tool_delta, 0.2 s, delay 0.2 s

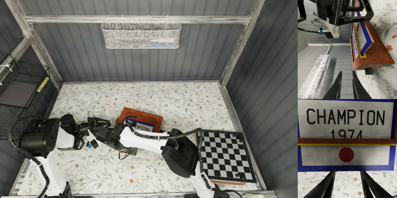R -95 810 362, 14 93 35, 95 -2 -31, 60. L -215 766 465, 96 3 28, -3 100 -2, 25. Camera 882, 0 77 63, 100 0 0

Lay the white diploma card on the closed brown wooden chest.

R514496501502500500499 L500500500500500500501
